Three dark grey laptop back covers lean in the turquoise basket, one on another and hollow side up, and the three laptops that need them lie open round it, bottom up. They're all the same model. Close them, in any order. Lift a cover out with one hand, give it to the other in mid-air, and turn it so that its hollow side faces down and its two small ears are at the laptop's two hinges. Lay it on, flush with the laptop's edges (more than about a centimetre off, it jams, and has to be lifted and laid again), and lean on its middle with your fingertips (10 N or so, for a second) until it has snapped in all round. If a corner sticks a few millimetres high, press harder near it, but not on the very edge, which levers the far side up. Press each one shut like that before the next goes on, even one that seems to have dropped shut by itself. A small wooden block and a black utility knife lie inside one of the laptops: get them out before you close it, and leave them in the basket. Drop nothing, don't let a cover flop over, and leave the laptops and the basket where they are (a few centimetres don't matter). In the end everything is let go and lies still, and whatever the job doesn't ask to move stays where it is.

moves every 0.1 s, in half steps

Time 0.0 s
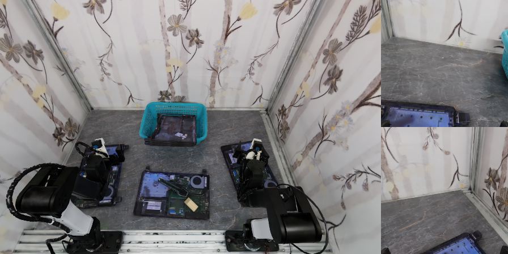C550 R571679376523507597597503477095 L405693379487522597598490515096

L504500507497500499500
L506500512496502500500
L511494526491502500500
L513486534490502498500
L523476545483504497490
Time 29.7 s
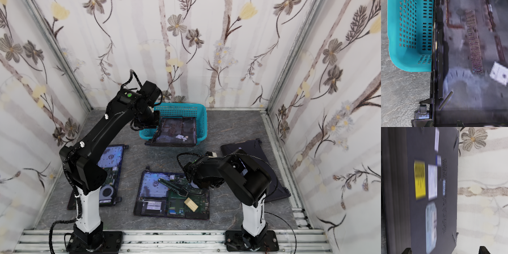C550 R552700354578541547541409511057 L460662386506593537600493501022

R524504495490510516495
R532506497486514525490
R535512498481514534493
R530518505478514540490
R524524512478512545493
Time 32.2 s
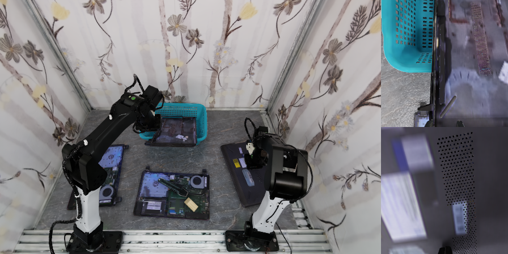C550 R579715363504600501599496510000 L460669386504594533600495502022

R499524512504496504500 L482544522504498507500
R499522512504496504500 L483536524504500507500
R498518510503496505500 L487520522505500506500
R498518510503496505500 L488514520505502506500
R498518510504496504500 L488514513503502505500
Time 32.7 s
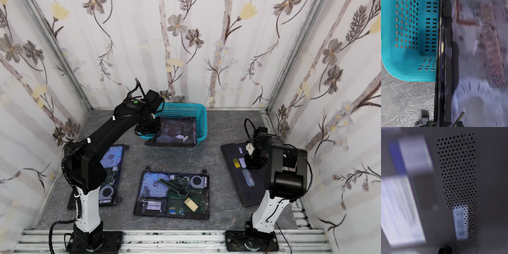C550 R579716363504600501599496510000 L458675389503594534600496503022

R498518510503496505500 L488512508
R498518510503496505500 L490506507
R498518510503496505500 L490504507
R499518512504496504500 L489504505
R498518510503496505500 L491504505
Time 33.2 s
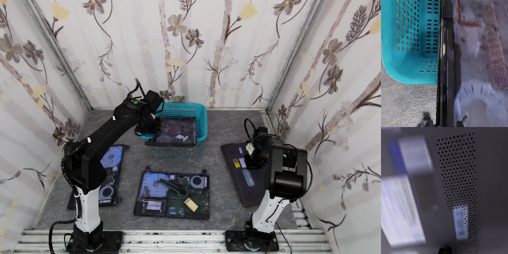C550 R579716363504600501599496510000 L457676389502594535600497502022

R498518510503496505500 L495504503
R498518510503496505500 L498504501
R498516510503496505500 L498504501
R498514510503496505500 L500504500
R498504510504496504500 L500504500
R498492510503496505500 L500504500
R498480510503496505500 L500504500
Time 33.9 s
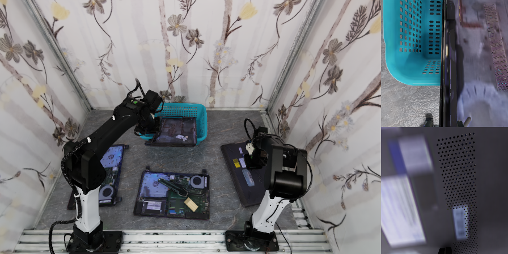C550 R579715363504600501599496510000 L457676390501594535600498502022

R498470510503496505500 L500504500
R499464512504496504500 L500504500
R500460513507496505500 L500504500
R499460512507496505500
R500466513507496505500
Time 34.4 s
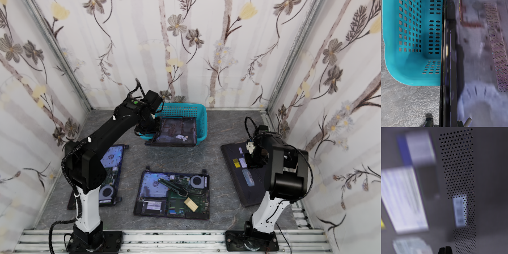C550 R579712362503600500599497511000 L457676390501594535600498502022

R501466515507496505500
R500468513507496505500
R500464513509496504500
R500466513509498504500
R501470515509498504500
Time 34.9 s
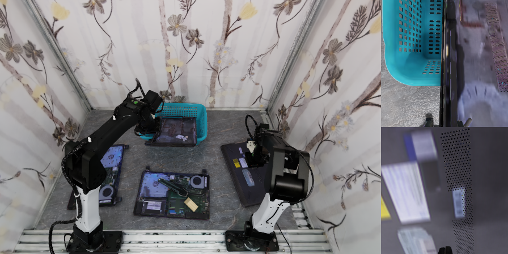C550 R579709362503600499599497511000 L457676390501594535600498502022

R502476517509498504500
R501480515506498504500
R501480515508498503500
R502480517509498504500
R501484515508498503500
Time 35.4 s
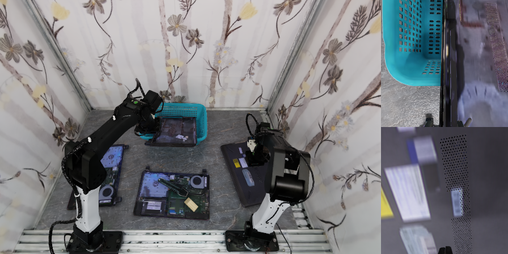C550 R579708363502600501599497511000 L457676390501594535600498502022

R501488511505498502500
R498494505
hold
hold
hold
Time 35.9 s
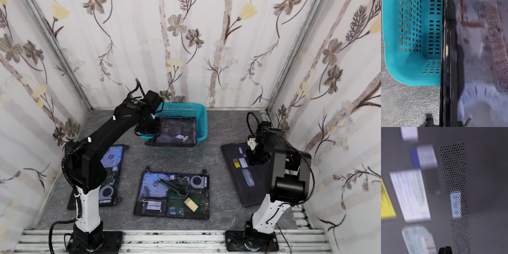C550 R579707364502600503599498512000 L457676390501594535600498502022

L501510502
L499522503499498503500
L498540505
L498550510
L498548510
L500536509504498503500
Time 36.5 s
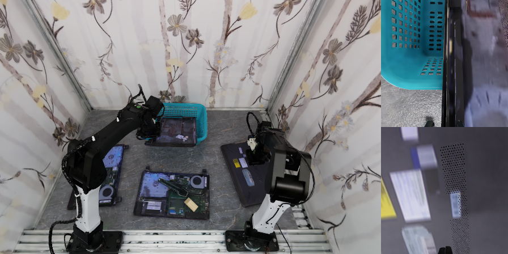C550 R579707364502600503599498512000 L456685389499595532600500502022

L501524506505498502500
L502518504506498499500
L503512501
L502508495
L500504487
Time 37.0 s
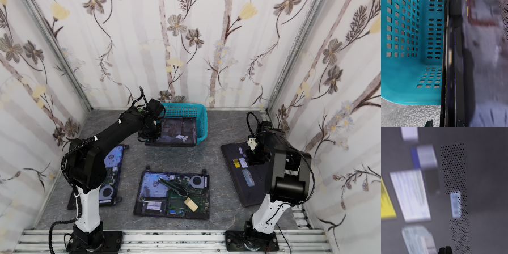C550 R579707364502600503599498512000 L457688392499593536600500502022

L500502482
L499502480495500503500
L498502479494500501500
L498502479494500501500
L495502480495500503478
L495502482495500503478
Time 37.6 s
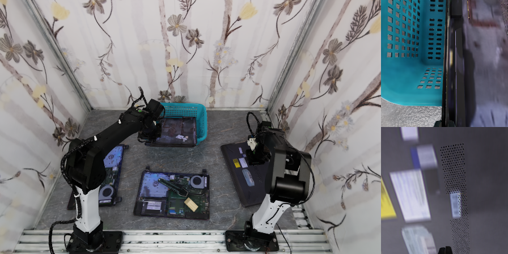C550 R579707364502600503599498512000 L456688392499593537600500503006

L496502484495500503493
L495502487
L496502488
L497502490
L498500492
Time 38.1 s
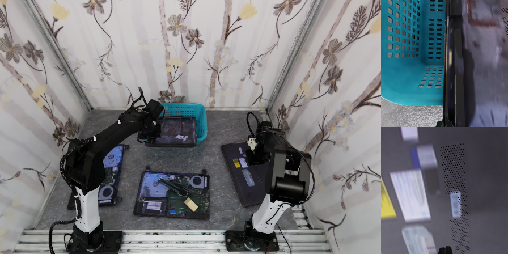C550 R579707364502600503599498512000 L456688391499593536600500503004

L499500494
L500500496
hold
L500490496
L500480496
L500460491
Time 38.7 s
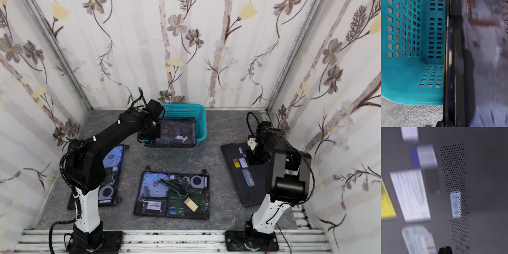C550 R579707364502600503599498512000 L456687390498594534600501504004

L502442490
L504436496
L506436504507502496496
L511446517512502494496
L514452524516502492496
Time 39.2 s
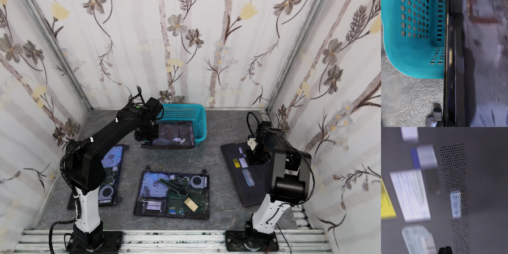C550 R579707364502600503599498512000 L453683384494596526600505504005

L518458531518502491496
L517458534520502490496
L517458534520502490496
L518460536520502490496
L518462536520502490496
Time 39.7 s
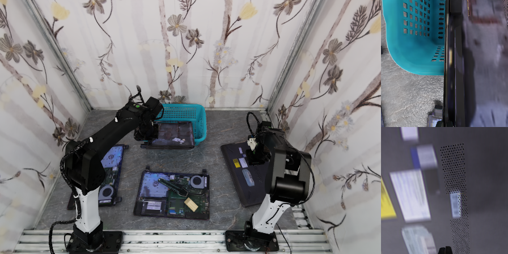C550 R579707364502600503599498512000 L453682383494597525600505504005

L519464537520502490496
L520470535520502490496
L516476532518500491496
L514484527514500493496
L511486521512500494496
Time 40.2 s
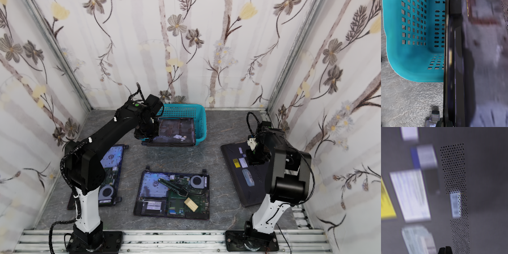C550 R579707364502600503599498512000 L455680386496595530600503503004

L508488516509500495496
L505490511507500496496
L503492505
L501494502
L499494498
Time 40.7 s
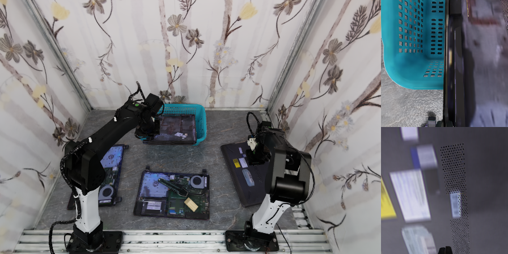C550 R579707364502600503599498512000 L456679388498594533600501503004

L499496498
L498496496
L498496496
hold
hold
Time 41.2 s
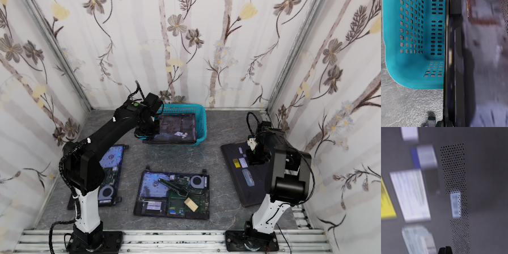C550 R579707364502600503599498512000 L456678388499594534600500503004

L499504498
L499506498
L499506498
L500514500
L500524500
L500536504
L501542506499498503496
L500536509
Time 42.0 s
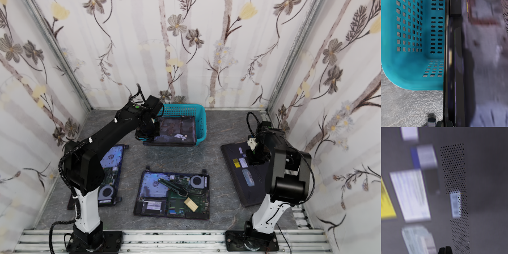C550 R579707364502600503599498512000 L456682388498594533600501503004

L501532511
L500530513
L499530512
L499530512
L498532510
